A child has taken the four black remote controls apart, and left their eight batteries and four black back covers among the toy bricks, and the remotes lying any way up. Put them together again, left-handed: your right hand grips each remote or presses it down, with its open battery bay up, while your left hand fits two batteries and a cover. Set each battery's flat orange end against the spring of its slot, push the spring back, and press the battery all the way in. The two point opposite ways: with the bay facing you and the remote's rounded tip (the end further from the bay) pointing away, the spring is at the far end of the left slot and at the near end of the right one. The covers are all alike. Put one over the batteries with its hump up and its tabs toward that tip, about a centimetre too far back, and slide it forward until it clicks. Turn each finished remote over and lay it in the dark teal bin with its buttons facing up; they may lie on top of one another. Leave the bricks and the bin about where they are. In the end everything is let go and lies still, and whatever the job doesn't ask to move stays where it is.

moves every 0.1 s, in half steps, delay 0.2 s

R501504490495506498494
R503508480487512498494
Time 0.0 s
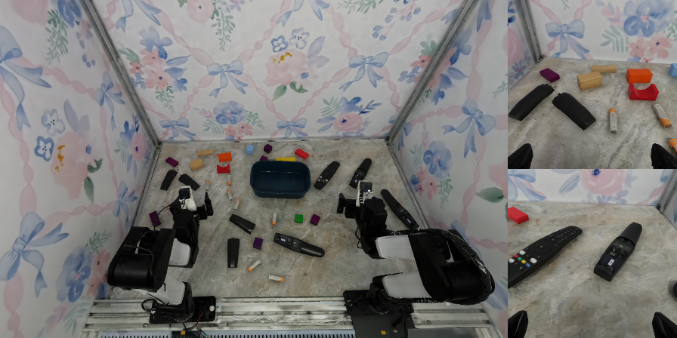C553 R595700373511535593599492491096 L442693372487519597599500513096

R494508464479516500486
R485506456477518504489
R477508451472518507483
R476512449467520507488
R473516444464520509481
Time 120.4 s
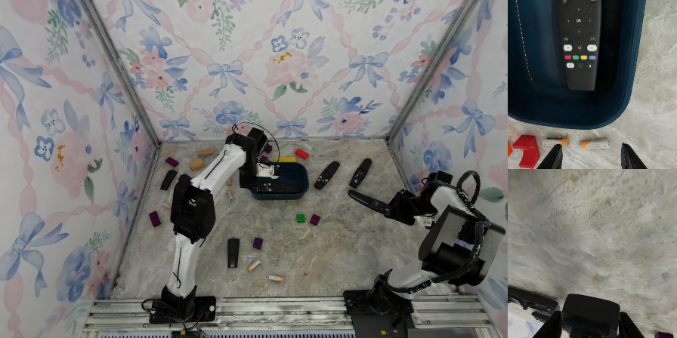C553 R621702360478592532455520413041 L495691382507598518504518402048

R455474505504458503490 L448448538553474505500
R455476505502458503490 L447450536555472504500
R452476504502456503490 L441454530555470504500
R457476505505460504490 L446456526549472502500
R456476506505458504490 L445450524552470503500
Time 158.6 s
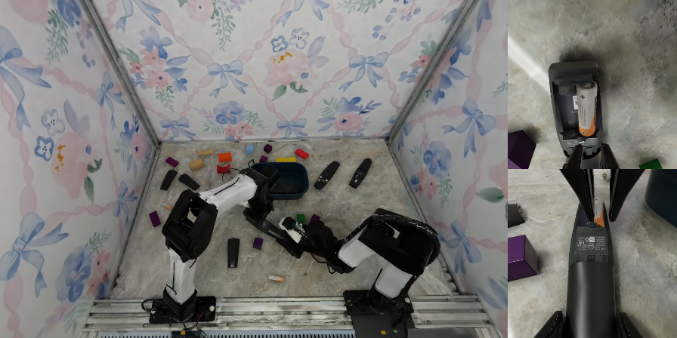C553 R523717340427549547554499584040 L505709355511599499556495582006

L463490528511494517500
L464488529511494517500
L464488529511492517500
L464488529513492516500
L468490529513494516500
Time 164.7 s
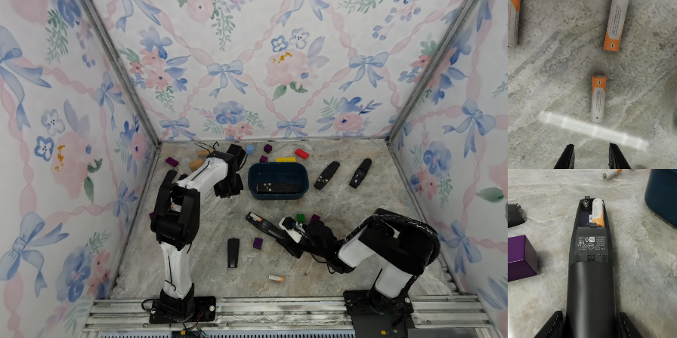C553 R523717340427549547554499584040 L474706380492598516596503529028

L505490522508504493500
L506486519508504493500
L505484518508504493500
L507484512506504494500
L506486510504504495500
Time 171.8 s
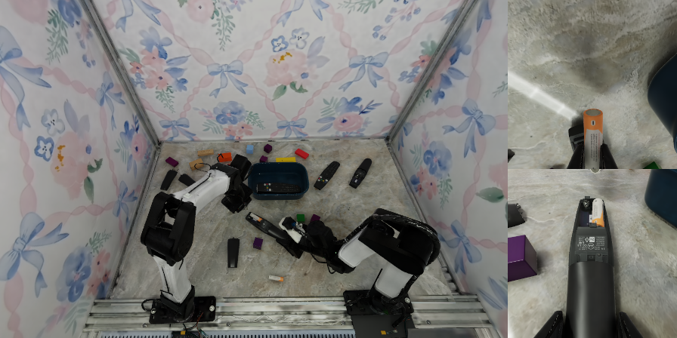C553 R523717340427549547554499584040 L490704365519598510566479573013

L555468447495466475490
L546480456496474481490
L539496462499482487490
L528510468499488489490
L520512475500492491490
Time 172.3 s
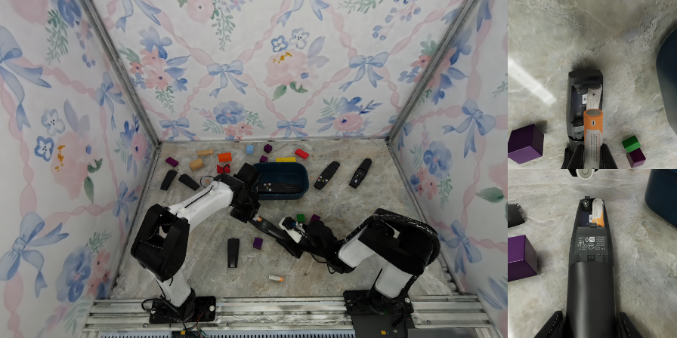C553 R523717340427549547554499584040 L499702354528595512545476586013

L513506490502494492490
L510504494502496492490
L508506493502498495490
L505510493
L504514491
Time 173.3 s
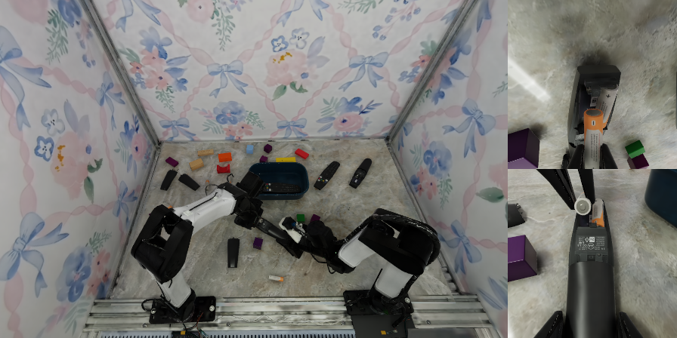C553 R523717340427549547554499584040 L501706353530594514542474587013

L501520493498498501490
L502514492
L502510492
L502508492
L502506492
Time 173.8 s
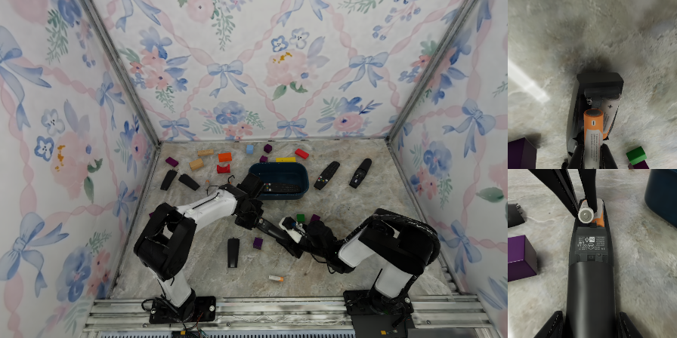C553 R523717340427549547554499584040 L502709353530595514542474587013

L502506492
L502506492
L502504492
L502502495
hold
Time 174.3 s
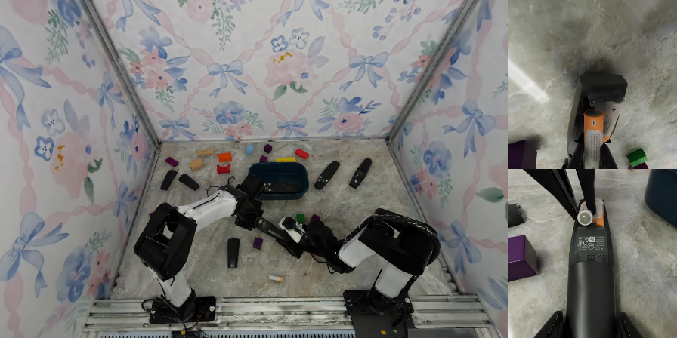C553 R523717340427549547554499584040 L501710353529595514541474587013

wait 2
L489506504505500509490
L478512510512500518490
L470512517514498522490
L463510520514498524490
L456510524516496528490
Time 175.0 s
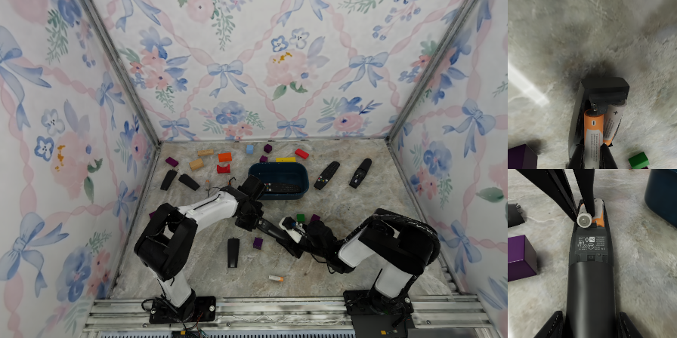C553 R523717340427549547554499584040 L501710353526595517543473586013

L455508525519494530490
L461508520515496526490
L462508519518494533490
L461510520522494540490
L468510516521494538490
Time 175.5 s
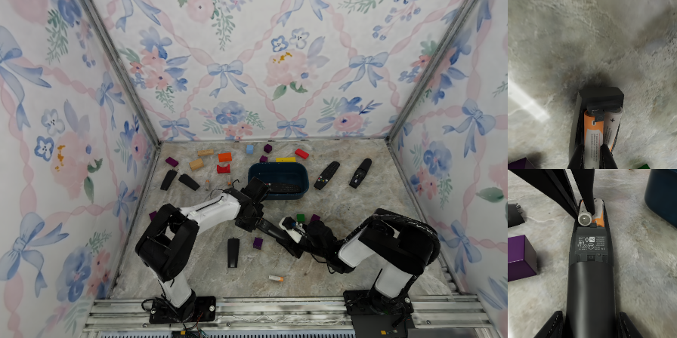C553 R523717340427549547554499584040 L499711354518596523545471585013

L469510515517494530490
L476508514512494521490
L480508509507494517490
L483510507506496515490
L485508506505496513490
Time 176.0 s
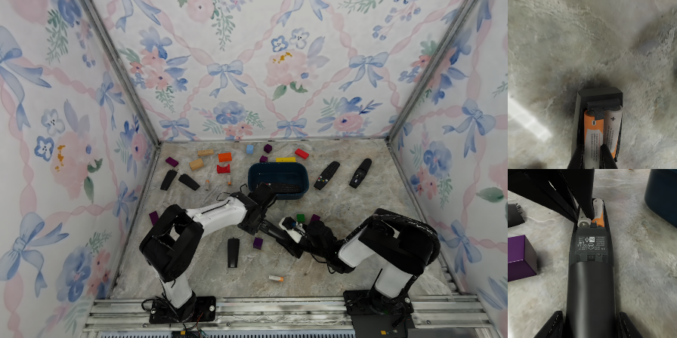C553 R523717340427549547554499584040 L500712354508595530549470582013

L485508506504496511490
L485508506501496511490
L483508507501498511490
L485508506500498509490
L485506506500498509490
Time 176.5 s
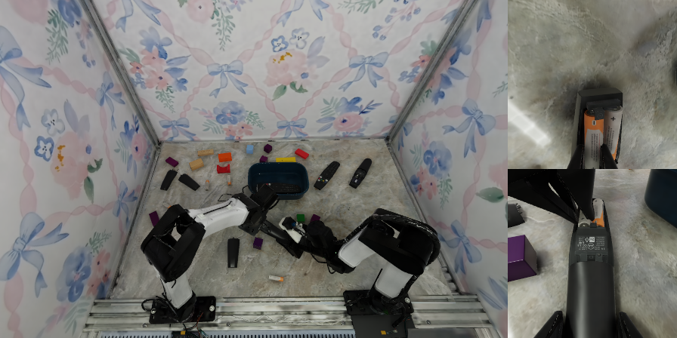C553 R523717340427549547554499584040 L500712354506595531549470582013

L485506506500498509490
L485506506500498509490
L484506504501498506490
L484506504501498506490
L484506504501498506490
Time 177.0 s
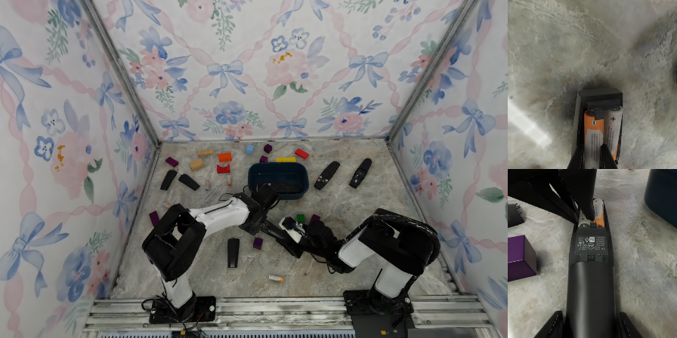C553 R523717340427549547554499584040 L500712354505595531550471582013

L486506503501498506490
L486506503501498506490
L486506503501498506490
L486506503501498506490
L486506503501498506490
L493502499499498503514
L502498495497500499509
L500486488496500497509
L506472483494502494500
L516468480483504491500
L522466478470508487500
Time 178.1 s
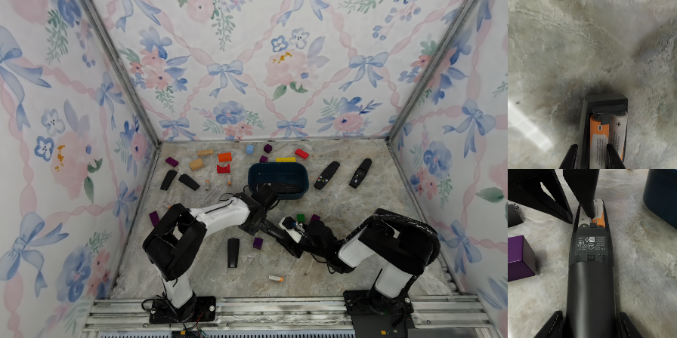C553 R523717341427549548554499584040 L498712354502595531550472582022

L525466484461510487500
L525474484456510488500
L522478478455512489500
L522476474457514489500
L517480477469512490486
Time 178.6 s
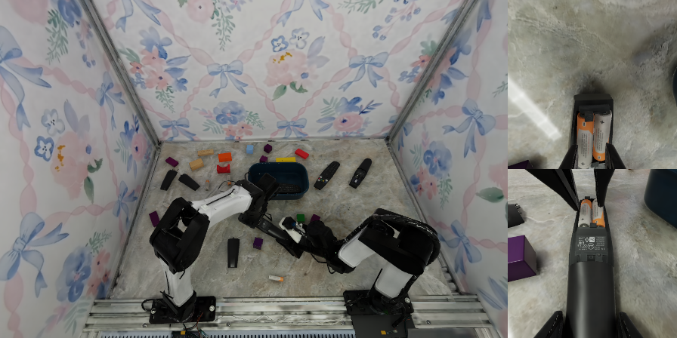C553 R523717340427549547554499584040 L499709356500599516550486585022

L515484478482510492486
L514486476488508491492
L519484480491506489500
L523484483493506488500
L523484485493504488500
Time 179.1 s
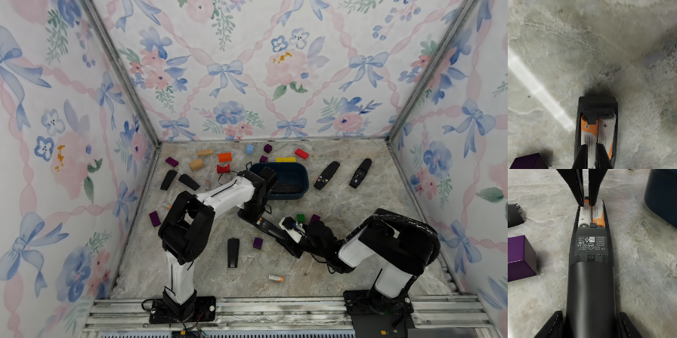C553 R523717340427549547554499584040 L498709356498600507553495585007

L523484485492504486500
L524484486494504485500
L524484489495504487500
L520484491496504489500
L515486494500502491500
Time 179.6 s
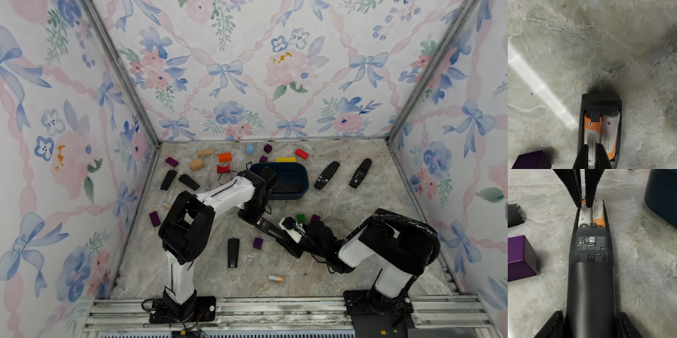C553 R523717340427549547554499584040 L498709355499600505553496585007

L510488497499502494500
L503490498
L500492500
L501492502
L499494503
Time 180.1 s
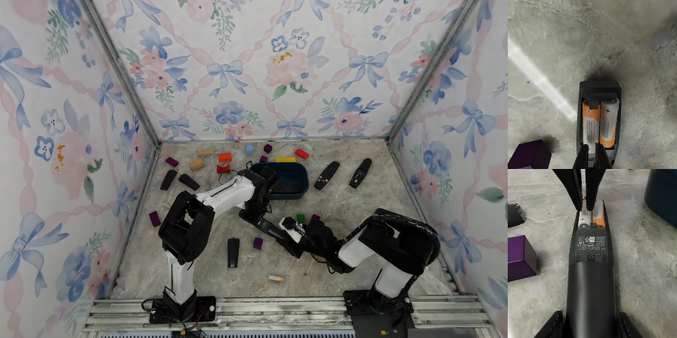C553 R523717340427549547554499584040 L500708354503600502554496584006

hold
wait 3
L496508500503498501500
L491516500
L491516500
L493522499
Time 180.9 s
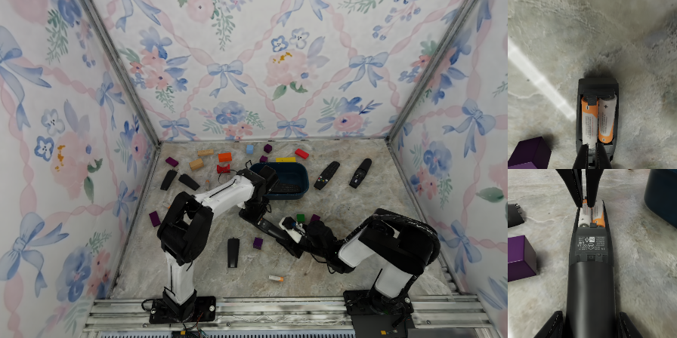C553 R523717340427549547554499584040 L500707354504600503554495584006

L494522501501498502500
L494524501500498504500
L494524501498498505500
L493530499498498505500
L492534498497498506500
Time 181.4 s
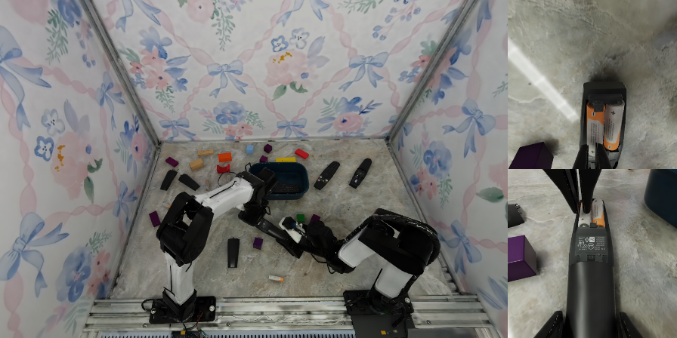C553 R523717340427549547554499584040 L500709353504600503554495584006

L490534499497498506500
L490532499497498506500
L492530498497500506500
L489530497497500506500
L489530497497498506500
L491530496497498506500
L493526499497498506500
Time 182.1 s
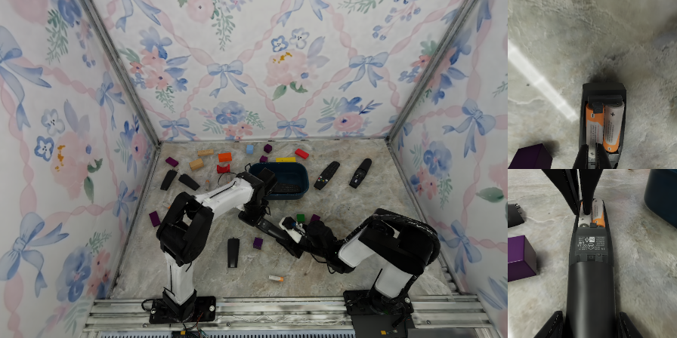C553 R523717340427549547554499584040 L500710353504600503554495584006

L493520499
L495516498
L495516498
L495514498
L495514498
L495514498
L495514498
L495514498
L495514498
L495514498
L495514498
L490502499
L488488500499500507500
L479474496510506515505
L468462492522512522505
L466458484533518527509
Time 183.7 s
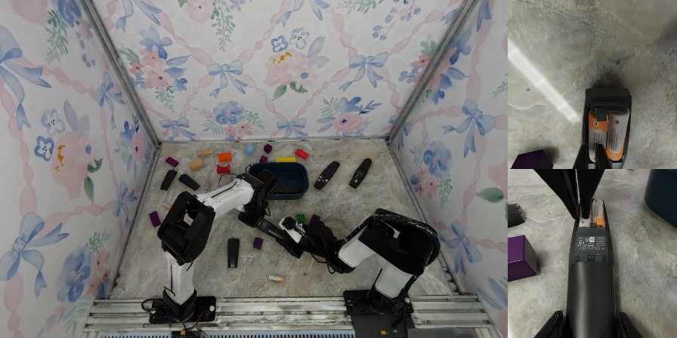C553 R523717340427549547554499584040 L499711353502600503554496584008

L468452479540526526506
L478450480544530521510
L483452486546530518507
L486456487548530517510
L487460489548530517507
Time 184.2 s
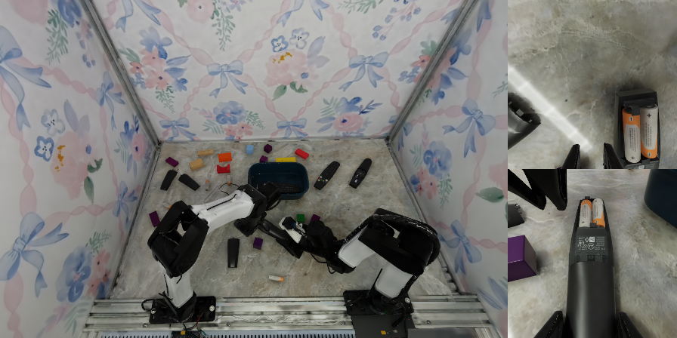C553 R523717340427549547554499584040 L493709346486597521568494573023

R498494497498498501490 L490458490547530515510
R495486491496496500490 L491458491549530514507
R488472491497482502490 L492458490549530514510
R479460491497468502490 L493458488549530514507
R464452497498452505490 L493458488549528514510
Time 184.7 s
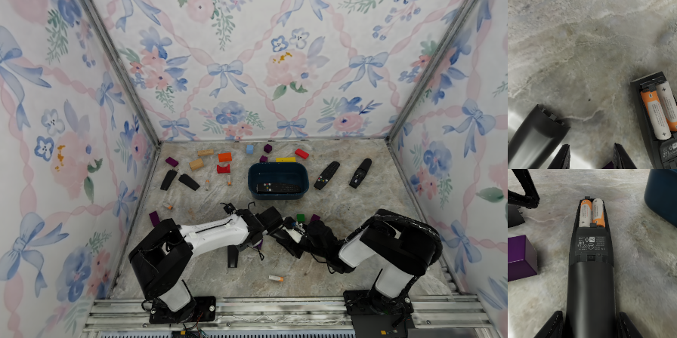C553 R523716340427550546553500585040 L489707340481588543581490557037

R456444506502444508490 L493458488548528512507
R448446506506438510490 L493458488548528512510
R446448502507434512490 L494458485546528513507
R447462504507434512490 L496458484546528513508
R451476507505436509490 L495458482546528513500
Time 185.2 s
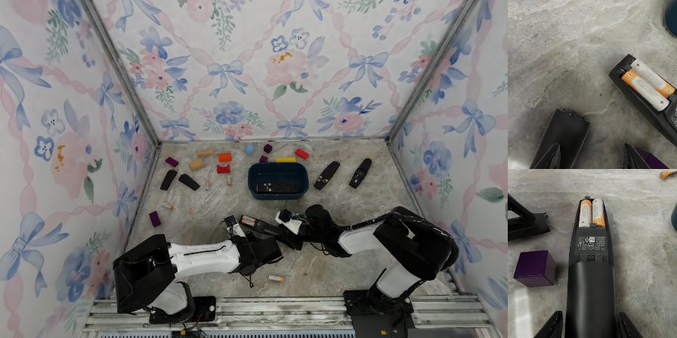C553 R518710342417551523529505596040 L486706332483571568594491533054

R456486508507438508490 L492460477546528513500
R458488512507440508490 L490460474546528513500
R459498516508442507490 L488464466543528511500
R461506517508446507490 L485468460536524507500
R473504506507458508490 L486470471527516503500
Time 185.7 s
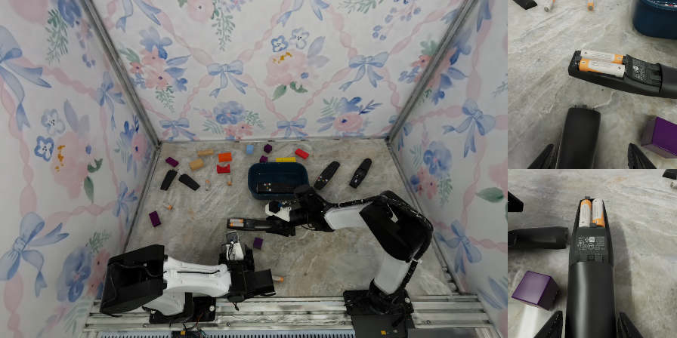C553 R510709348413549498501505600040 L484704325491553584599499512059

R481510499506470506490 L485476477518506499500
R487512498504478507490 L480486481512502498500
R483512507505484509490 L479490479508500498500
R484506509505488509490 L484488484507500496500
R486500508505490509490 L484492493505498497500
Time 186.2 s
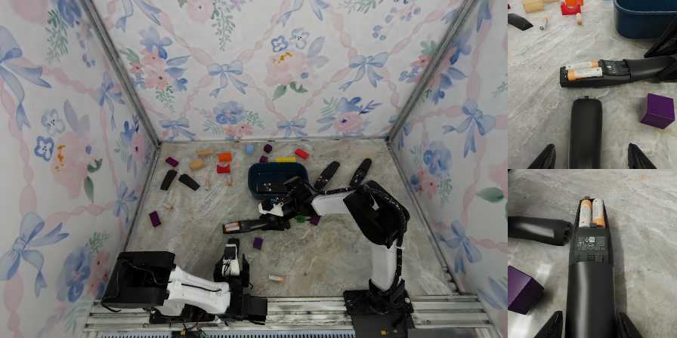C553 R506714351415551484483503599040 L482703318499543590600502501059

R489496509507492508490 L488498500504498495500
R489500509506494506490 L491502500
R490502508506496506490 L496502500
R492502507505496504490 L500502500500500496500
R495502507505496504490 L502504499
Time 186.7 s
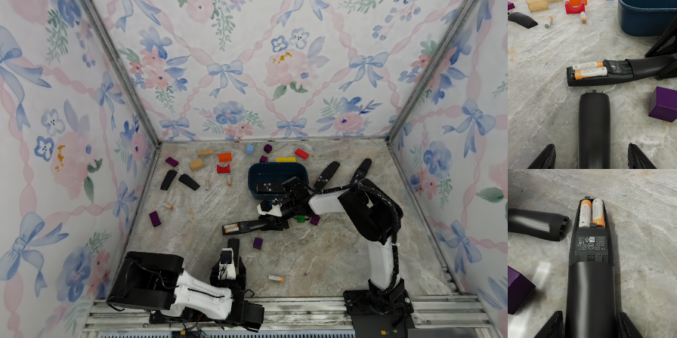C553 R505716352415550483481501598040 L479705317498542591600503501059

R495500507
R495500507
R494500506 L503494501
R495500507 L503494501
R496500505 L502494499
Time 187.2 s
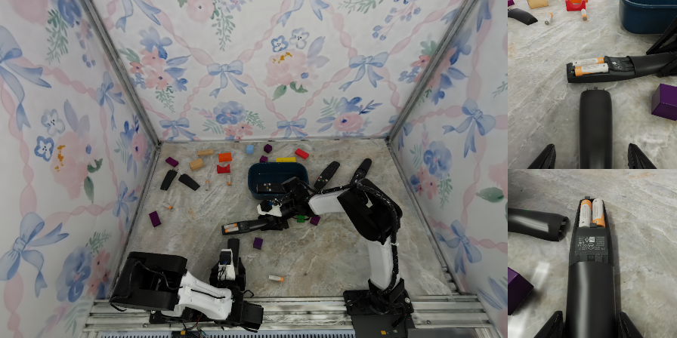C553 R505716352415550483480500598040 L479706317498542591600501502059

L502494499
L500494500
L500496500
hold
hold
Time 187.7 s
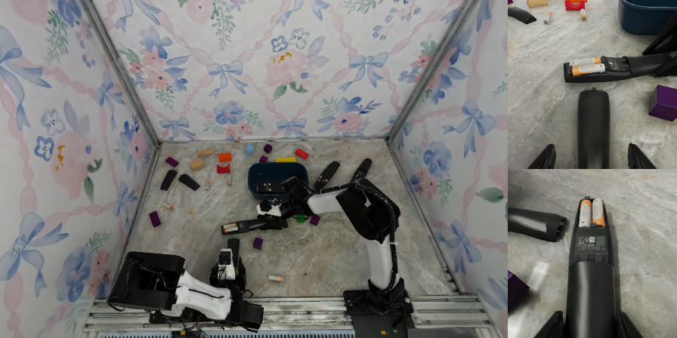C553 R504716353415550482479499598039 L480706317499542591600499502059

hold
L500504504
L503510510
L505516513
L506520515500500496500
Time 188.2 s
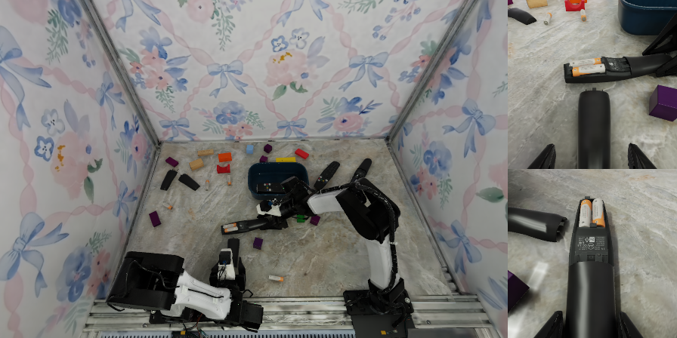C553 R504716353415549482479499598039 L479706317499542591600501501059

L510520515502500495500
L511520517501500493500
L514518517502500492500
L512520518502500495500
L515518515503502494500
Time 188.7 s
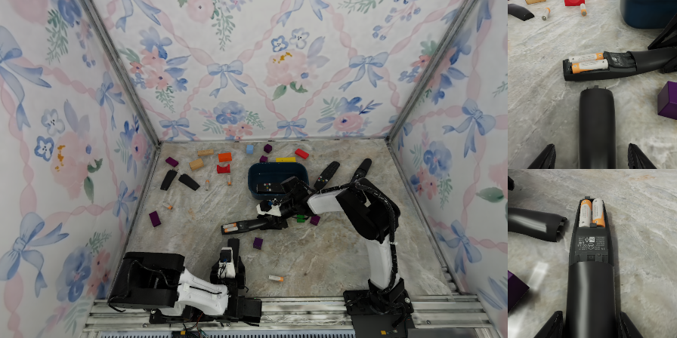C553 R504716353415549482479499598039 L479710319498543590600502501059

L515516515503502494500
L514512513503500494500
L512512514502500495500
L512512514
L507512512
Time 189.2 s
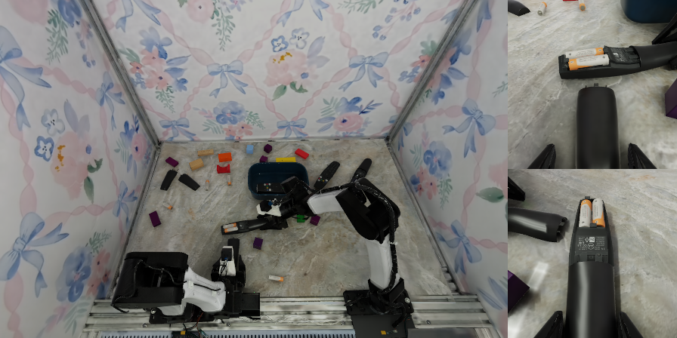C553 R504716353415549482479499598039 L479713321499544590600502500059

L509508509
L510504506
L507502505
L505502504
L503502505
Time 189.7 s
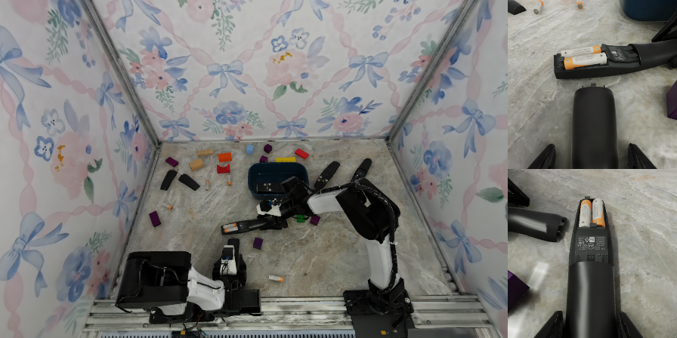C553 R504716353415549482479499598039 L480715322500543590600502499059

L505502504
L502500503
hold
hold
hold
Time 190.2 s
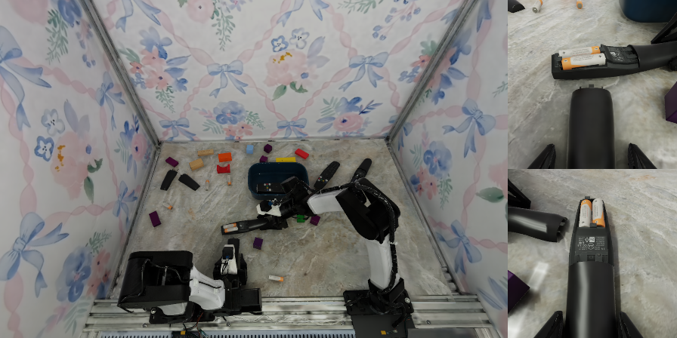C553 R504716352415549482479499598039 L480715323500543590600500500059

hold
L500498500501500502460
L500498500501500502460
L500498500501500502460
L500500500501500502463
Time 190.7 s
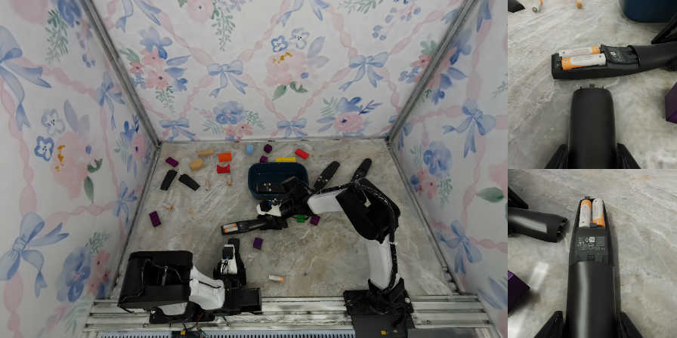C553 R504716352415549482479499598039 L480715323500543590600500500039

L500500500501500502463
L500500500500500500463
L499492498501500502490
L497482499
L500462500
L504444500498500497490
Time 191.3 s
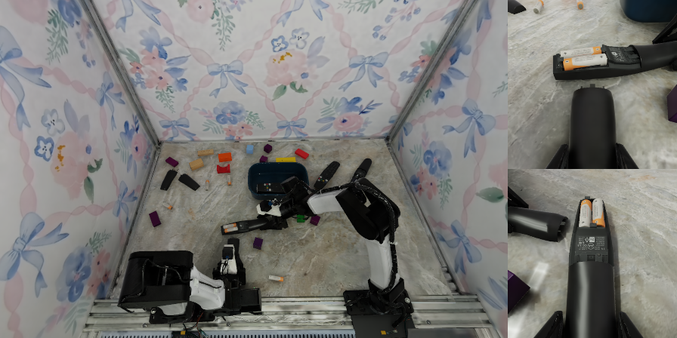C553 R504716352415549482479499598039 L480715323499543590600502500038

L508442502495508496490
L505450502493518499490
L503470501489532504490
L505488497487544510490
L511496499491552512490
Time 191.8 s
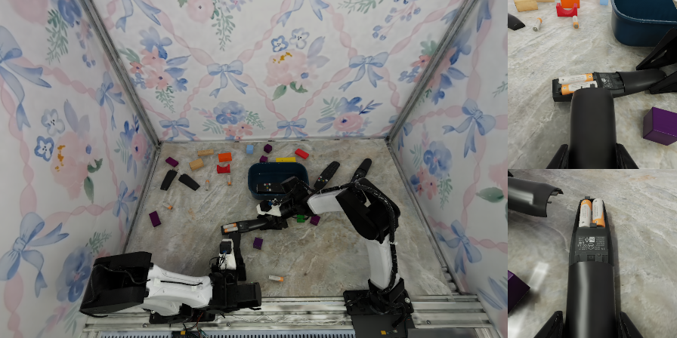C553 R504716352415549482479499598039 L481703324505542591600494497038

L522492499494558510490
L526488506499562510490
L529484511500566509490
L528488514501570511490
L535488510502578508490
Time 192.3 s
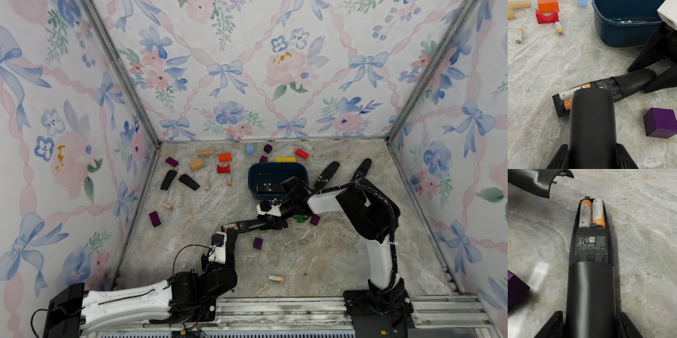C553 R504716352415549482479499598039 L476700327522544587597496478038

L543492503502586508490
L552492499502594503490
L562486496503598498490
L567470497509600491490
L569444505519600485490
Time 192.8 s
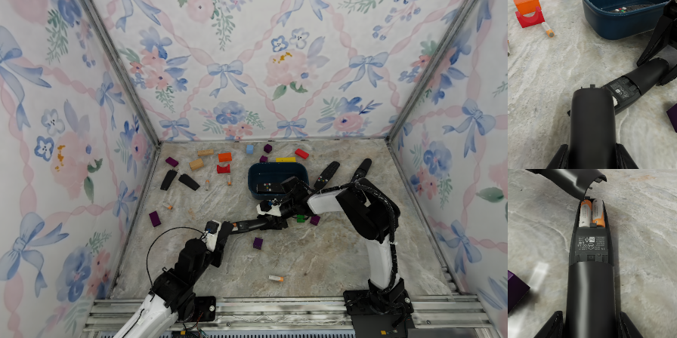C553 R504716352415549482479499598039 L470705334538555574589501454037

L566432511526598481490
L560432513528596480490
L549432514529592477490
L542430513528586476490
L537434509524582473490
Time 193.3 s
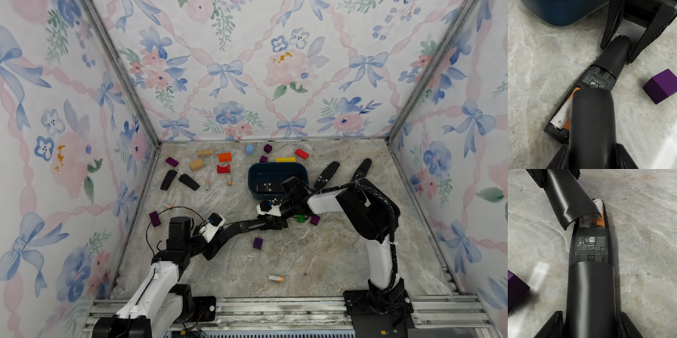C553 R504716352415549482479499598039 L473704338564559549565494424037

L528448514521570477490
L519462522521560479490
L511486517517542481490
L511502512518528483490
L514506501515518482490
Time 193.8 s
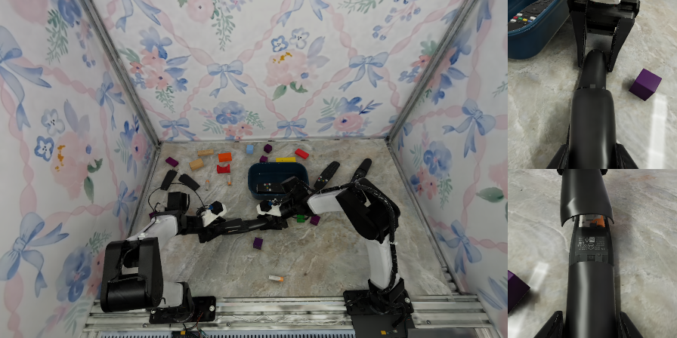C553 R504716352415549482479499598039 L474701345580556523531495405037

L515500503514512481490
L515494506513508482490
L516494505512506480490
L515492503510504481490
L515494503509504479490
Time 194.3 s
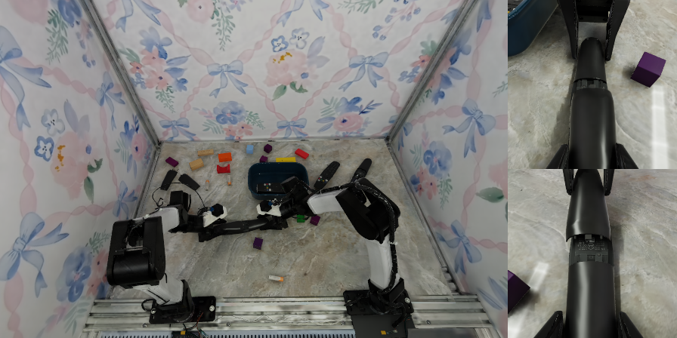C553 R504716352415549482479499598039 L474707345581556517522497403037

L515494503510504481490
L515496503508504482490
L514498501506502483490
L514500501504502486490
L513504502503502489490
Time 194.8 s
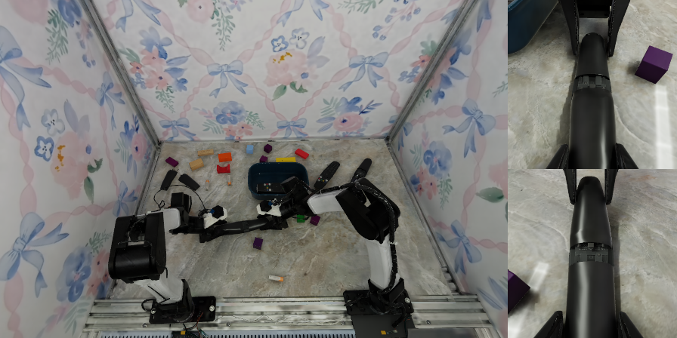C553 R504716352415549482479499598039 L474710346582554518522499402037

L511510503501502493490
L508514502499502494490
L506512503
L504508503
L503508501
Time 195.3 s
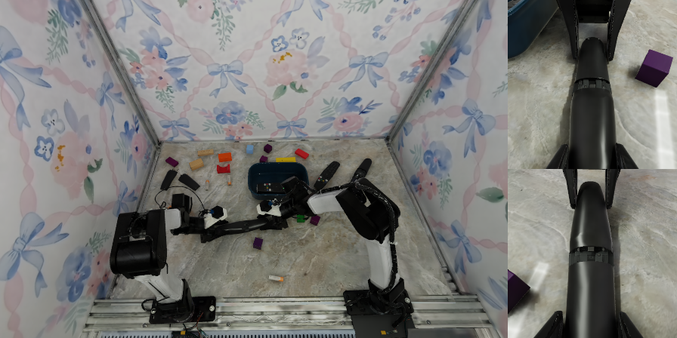C553 R504716352415549482479499598039 L475710346585550517521499402037

L503508501
L504508500
L504508500
L503508501
L500506500
L500506500
L499506498
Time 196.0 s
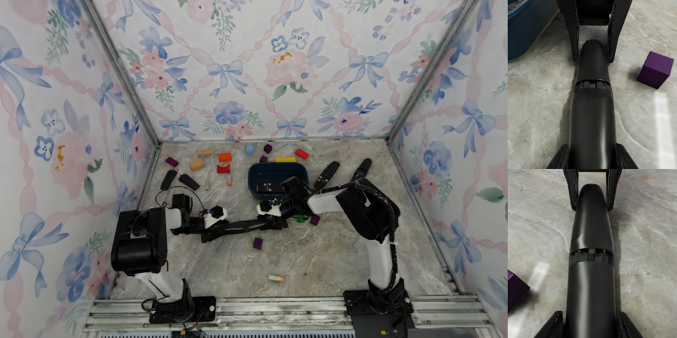C553 R504716352415549482479499598039 L475711347585549517521499402037

L499506498
L499506498
L499506498
L499506498
L499506498
L499506498
L497514495498500508490
L495524491496500514490
L504522491496502514490
R498500497 L510518492497504511490
R493498492498498501490 L516512491498504508490
R491498489498496501490 L517504490499506503490
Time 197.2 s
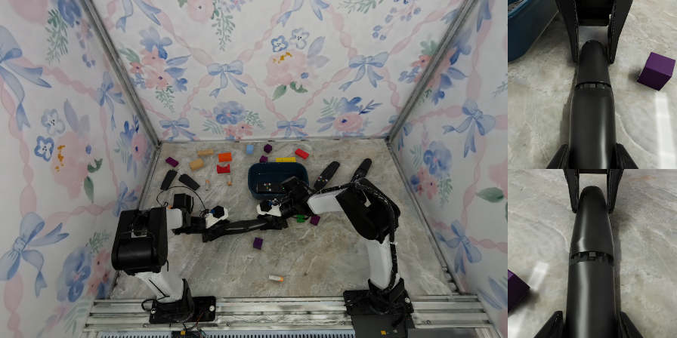C553 R504716352415549482479499598039 L477711347585550517520499402037

R474490469497488506490 L538492479500514491490
R456484446497478511490 L561480466501524481490
R441480423495470516490 L575468454500530470490
R427474401496462521490 L595456440498540460490
R428474403495462519490 L592458440498540460490
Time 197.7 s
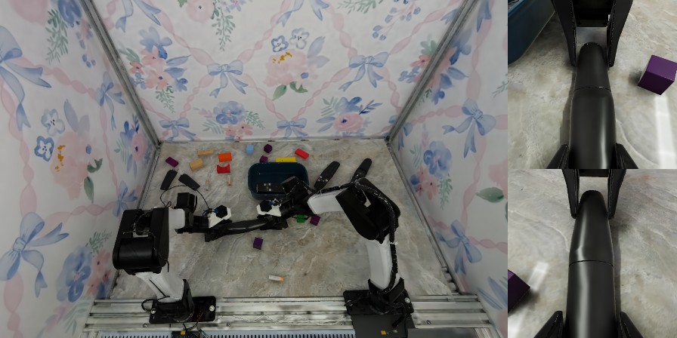C553 R504716352415549482479499598039 L478711347585550516519499402037

R429474405496462521490 L590458441499538462490
R445478430497472515490 L569470455501528472490
R457484448498478513490 L554482465500522479490
R460484453497480511490 L548486467499520482490
R469488465498486508490 L536492473499514489490
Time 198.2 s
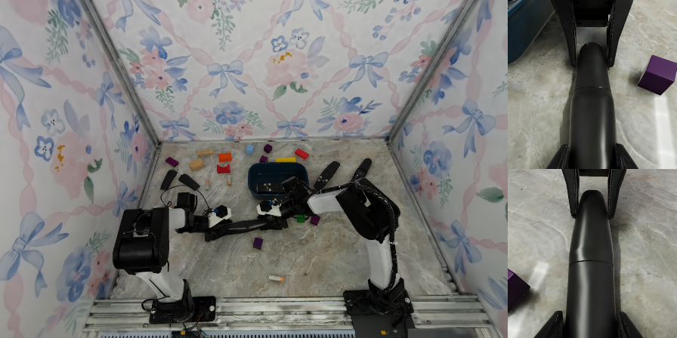C553 R504717352415549482479499598039 L479711347585551516519499402037

R476490474498490505490 L527498478499510494490
R482492480498492505490 L520502482498508497490
R488494486497494504490 L513506486499506498490
R490496490499496503490 L509506488498504501490
R492496493499498503490 L508508489
R495496496 L501510490497502504490
R497498499498500501490 L496514493498500505490
R499498503 L493516495498498508490
R502500503500502500490 L488518495499496510490
L488518495499496510490
L488518495499496510490
L490518494497498511490
